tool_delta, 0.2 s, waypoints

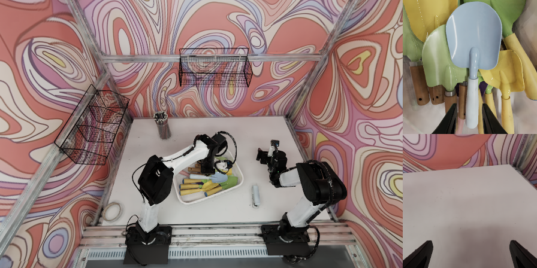R 372 819 534, 10 39 92, 99 1 -11, 93. L 24 786 388, 1 100 2, 1 2 -100, 32. Camera 892, -1 78 63, 100 1 0

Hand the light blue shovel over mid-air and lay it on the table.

L497504499498497501500
